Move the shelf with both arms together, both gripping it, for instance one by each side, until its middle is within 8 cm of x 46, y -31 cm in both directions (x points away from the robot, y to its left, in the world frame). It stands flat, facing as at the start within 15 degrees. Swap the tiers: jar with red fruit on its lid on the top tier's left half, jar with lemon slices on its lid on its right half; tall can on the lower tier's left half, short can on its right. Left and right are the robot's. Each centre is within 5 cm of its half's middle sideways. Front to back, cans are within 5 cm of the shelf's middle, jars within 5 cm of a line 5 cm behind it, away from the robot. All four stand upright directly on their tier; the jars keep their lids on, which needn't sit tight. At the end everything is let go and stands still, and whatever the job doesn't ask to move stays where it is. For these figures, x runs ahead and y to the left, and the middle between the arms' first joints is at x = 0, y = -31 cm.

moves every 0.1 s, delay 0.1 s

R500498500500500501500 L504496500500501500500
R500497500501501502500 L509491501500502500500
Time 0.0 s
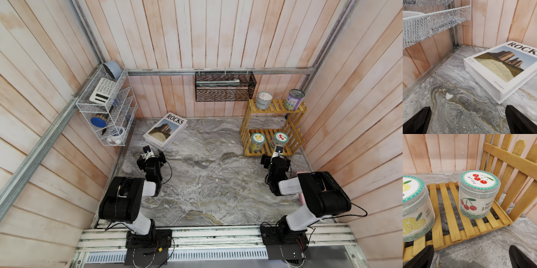C551 R603704376539531587592487464089 L426698377461525589592502539088

R500491500501501503500 L521479502501505500500
R500484501503501504500 L532466503502508500500
R500475502503501504500 L548452506503510500500
R499471504504500504500 L557447506503511500500
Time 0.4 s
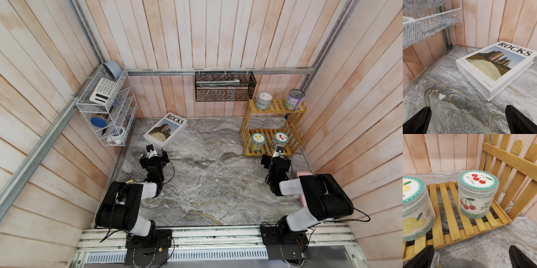C551 R603702376538531587592489463089 L434693377468525591595502533088

R499468506503499504500 L564453505501510500500
R499468506502499504500 L565460503499509501500
R500468506502498504500 L565467502498506501500
R500468506502498504500 L566469502499505501500
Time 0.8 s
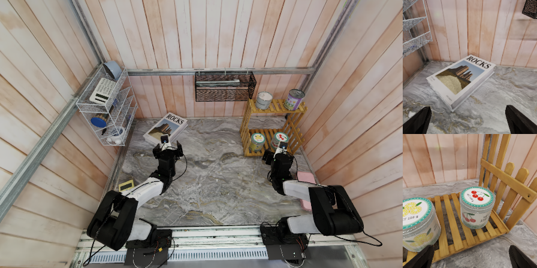C551 R602692377537528589593493463089 L458677380484520597599500516088

R500468506501497504500 L568474503499503501500
R499467507501496504500 L569481505499502501500
R498464508502495504500 L569486505499500501500
R498464508502494503500 L570487505501499501500
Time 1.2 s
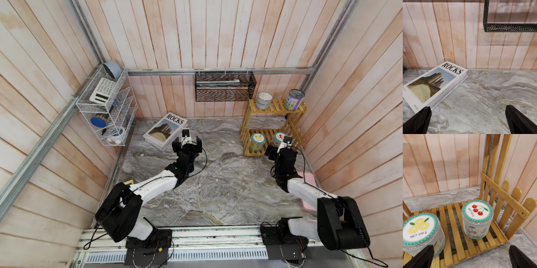C551 R603682379534527590594497465089 L484668382494520598600500506088

R500465509502493502500 L571488506502500500500
R503465509502492501500 L571489506503501500500
R509466511503490500500 L571489508505504500500
R513467512503489499500 L573489510506507500500
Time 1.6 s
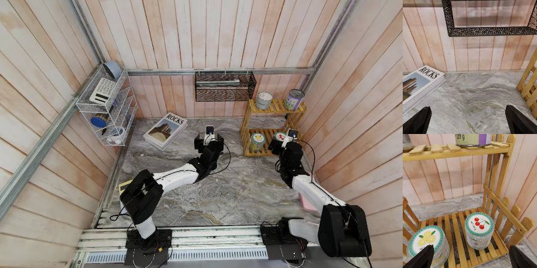C551 R605673381529525592595500470089 L511666384500518598600501499088

R521470515504486499500 L575490513508513499500
R526473518505484498500 L578488515511518499500
R536482523505482498500 L578488516513526497500
R540489526506479498500 L579487516515532495500
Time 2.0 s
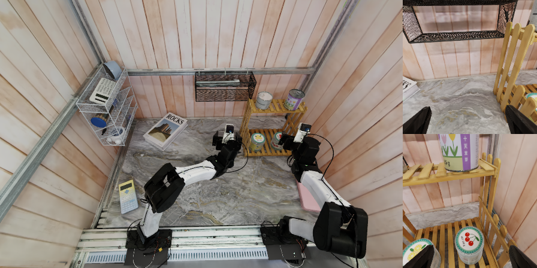C551 R616666385523522595597501476089 L535667388513513598599502487088

R538490525507479498500 L569486514516534494500
R532487523509479497500 L559485511516533493500
R517482518509481496500 L540483508513526493500
R509481514509484496500 L527481506511520494500
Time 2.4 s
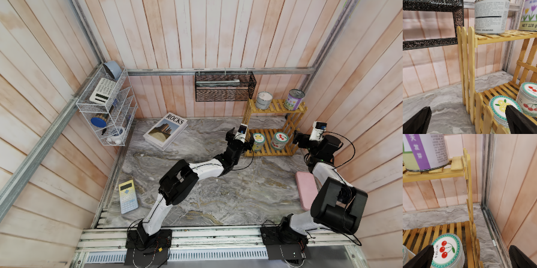C551 R634669390511522597599504487089 L555670392542503590591501458088

R499481509508488496500 L517480502508513495500
R496483507506492497500 L512481499507509496500
R496486505505495497500 L508485499505505497500
R499487504504497497500 L505489501504503498500
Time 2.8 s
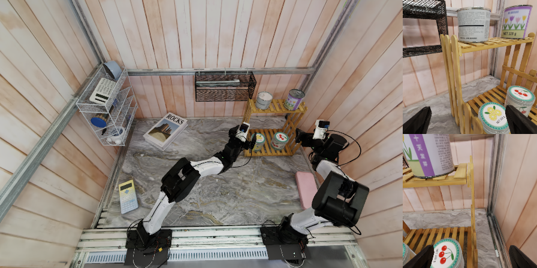C551 R634667392501518598600504498089 L560668393553497584585500447088

R500488504504498497500 L503490502504502498500
R501489504503498497500 L503490502504501498500
R501491504503499498500 L501492502503501498500
R501495502 L500495502
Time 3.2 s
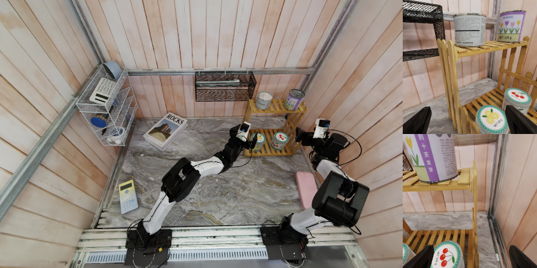C551 R634665393500516599600502500089 L561666393555494583583500445088

L499498501
hold
hold
hold
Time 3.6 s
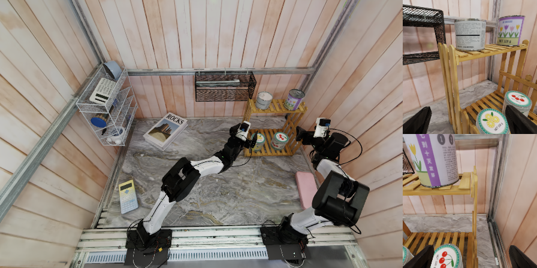C551 R634664394499514599600501500089 L561665393555493583583500445088

hold
R501503505499500500465 L503502505499498501465
R502505510499500500465 L505504510498496501465
R503507526500500500481 L509506524497492502481
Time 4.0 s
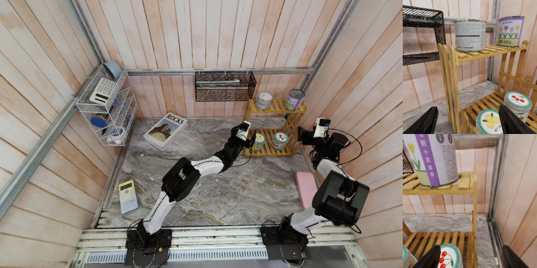C551 R634664394499515599600501500064 L561664394555492583583500445063

R504507538 L510512535495488504500
R502504544 L508515542493488505500
R500501544 L502519544492488506500
R500497535 L496520538492491507500
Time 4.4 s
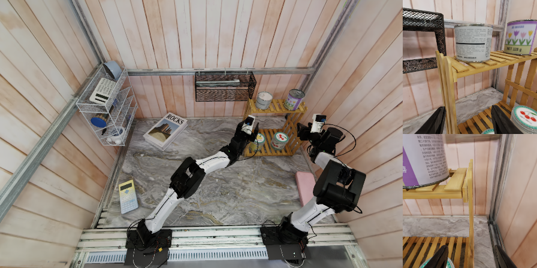C551 R636668405498516599600501502054 L567662404549490586587498450054

R500494529 L494518532493493506500
R500496521500503501500 L494517523493495505500
R500498516499503501500 L497515516494496504500
R499502510498503502500 L498514509495497504500
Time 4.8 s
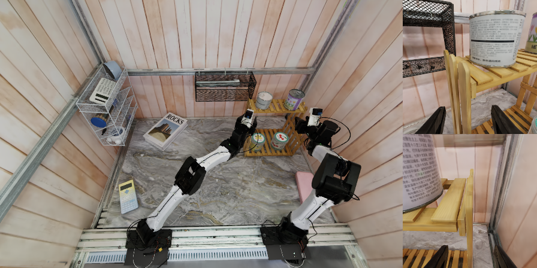C551 R636666414498513599600499502054 L566663414544493589589499455054

R499505505497502502500 L498513505495498503500
R499507503497502503500 L498512503496498503500
R499507502497502503500 L497510502496498502500
R498506502497501503500 L497508502497498502500
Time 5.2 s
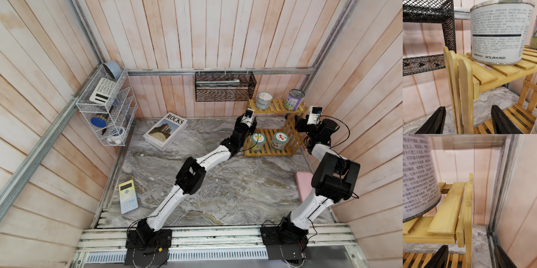C551 R636665416499513599600499501054 L566664415544496590590500456054

R498506502497501502500 L497508502497498501500
R498505502498501502500 L497507502497498501500
R499504501 L497505502
R500503501 L498503501
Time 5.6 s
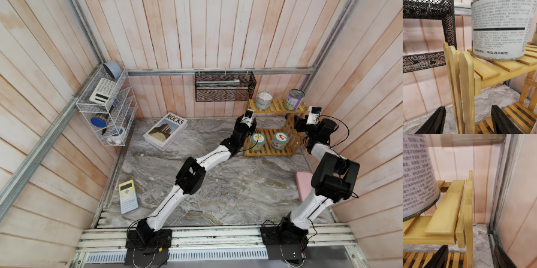C551 R636666416499515599600500501054 L566666415543498590590501457054

hold
hold
hold
hold
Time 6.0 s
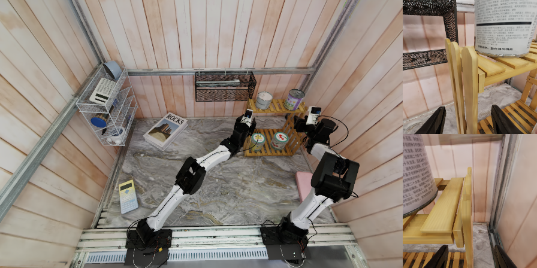C551 R636667416500515599600501500054 L566667415543499591591501457054

hold
R500499500500500500460 L501499500501500500460
R500499500500500500460 L500499500501500500460
R499499500500500500466 L501499500501500500466
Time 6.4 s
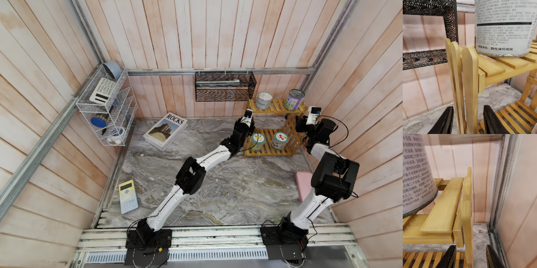C551 R636667416500515599600501500025 L566667415543499590590500457024

R499499500500500500486 L500499500501500500486
R502499499 L499499500501500500489
R503499499 L500499500501501500489
R502499499 L500499500501501500489
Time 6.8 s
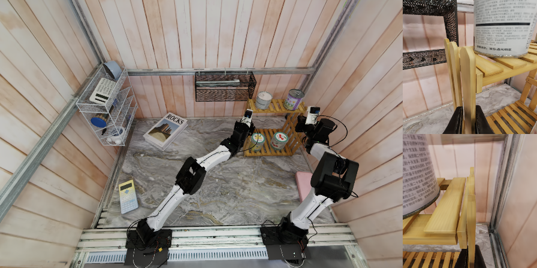C551 R635667417500515599600500500005 L566667415542499591591500458012

R501496499 L500496500
R501492499 L499493500
R499484499501500501496 L498484500
R497476499 L496476500
R489466496503500501496 L489466498502500499490
R483457494504500501496 L482457495503500499490
R472454489505501501496 L469455491504501499490
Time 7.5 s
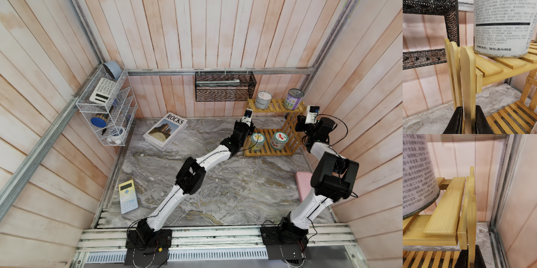C551 R634667417500518598600500500005 L565667416542500591591499458012

R461451486507500501496 L457452487505501499490
R451452481509501501496 L448453484506502499490
R448453478510502501496 L444454482508503498490
R446454477512502500496 L442456480509503498490
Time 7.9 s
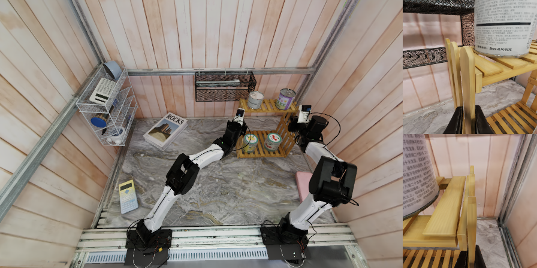C551 R621666415499524597600501501005 L552665413540504592592499460012

R445454479513501500496 L441456480509503498490
R445455479514501500496 L442456480510503498490
R446455480514501500496 L442456479510503497490
R446455480514501500496 L442457479511504497490
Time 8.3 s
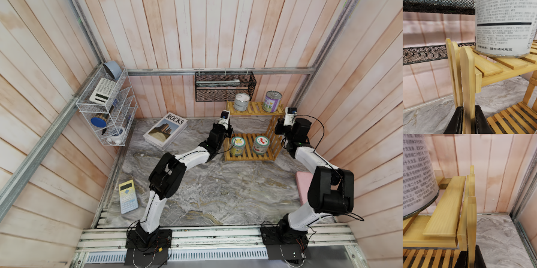C551 R602666409500526597600500500005 L533665409539506592592498461011

R446455480515500500496 L442456478511504497490
R447456480515500500496 L443456478512504497490
R447456479515500500496 L443456478512504497490
R447457480515500500496 L443456478512504497490
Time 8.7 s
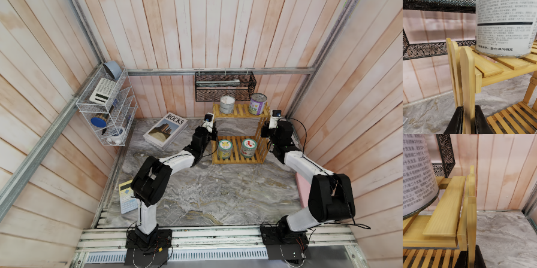C551 R583666405500526597600500500005 L514665404539507592592497461011

R447457480515500500496 L443455477513504497490
R448458480515500500496 L444455477513504497490
R450458481515500500496 L446456478513504497490
R456459483515500500496 L452457479513504497490
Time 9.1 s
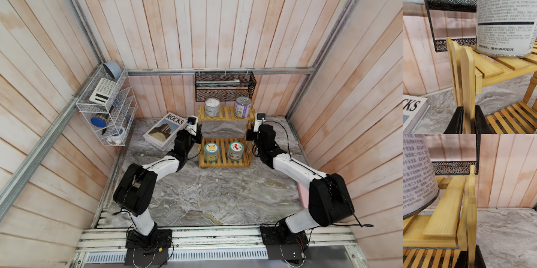C551 R564666399501526597600499499005 L495665399539508592592497461011

R460460486515500500496 L456458481513504497490
R469464491514500500496 L465461483513504497490
R474467495513500500496 L471464485513503497490
R482474498512499500496 L479472487513502497490
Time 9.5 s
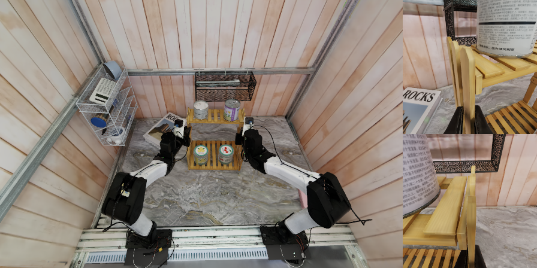C551 R551666394501524597600500499005 L481666395541509591591497460011

R487481500511499500496 L484479489512502497490
R492487501510499500496 L489485490510502498490
R494493501508499500496 L493490491509503498490
R497497500507499500496 L496494492507503499490
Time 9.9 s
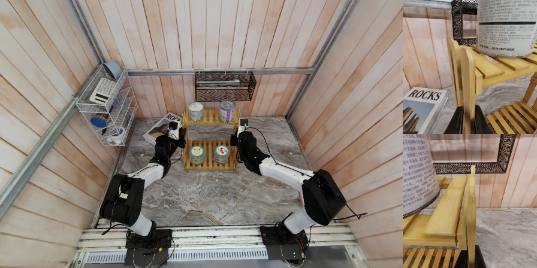C551 R545666393500521598600499500005 L476666394540505592592498460011

R499500499505499500496 L499498493506504499490
R501502499505499500496 L501501494504504498490
R502504500503499500496 L501504494503504499490
R502506500 L502505494502504499490
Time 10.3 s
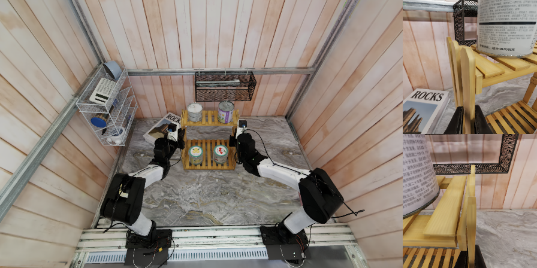C551 R544667393500519598600500500005 L475667393539502592592499461011

R502508500 L501507494501504499490
R502508500 L501507494500504499490
R502507500 L502507494499504499490
R502507500 L502507494499504500490
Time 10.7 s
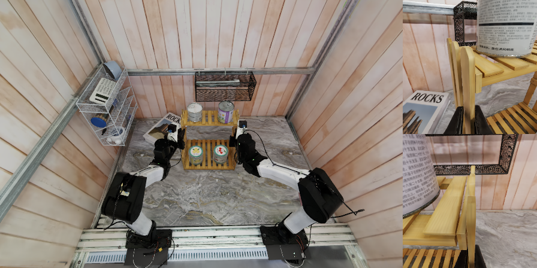C551 R544667393500518598600500500005 L475667393539500592592500461011

R502508500 L501507494499504500490
R503507500 L502507494499504500490
R503507500 L502507494499504500490
R503507499 L502507495498504500490
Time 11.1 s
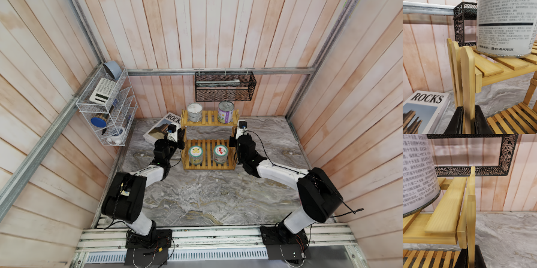C551 R544667393499516599600500501005 L475667393539499592592500461011

R503507499 L502507495498504500490
R503507499 L502507495498504500490
R503507499 L502507495498504500490
R498498500 L507501497498504500490
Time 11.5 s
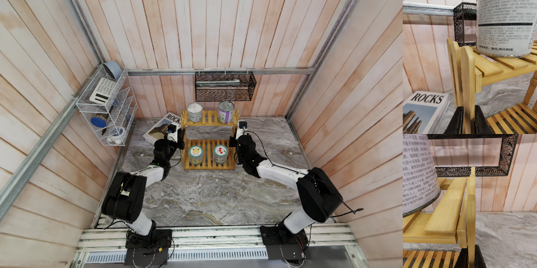C551 R544667393499515599600500501005 L475667393539499592592500461011

R494488501 L512495500498504500490
R494488501498501499531 L511495500498503500526
R495489501498500499531 L511496500498503500526
R496490500499500499522 L509496499499503500520
R497494499 L507495499
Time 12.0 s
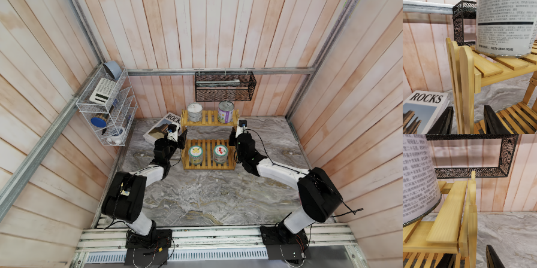C551 R544666394500516599600500500035 L475667394540500592592499460036

R496493499 L507494500
R497491500 L506494500
R498491496 L505494496499501500500
R499493491 L503494491498500500500
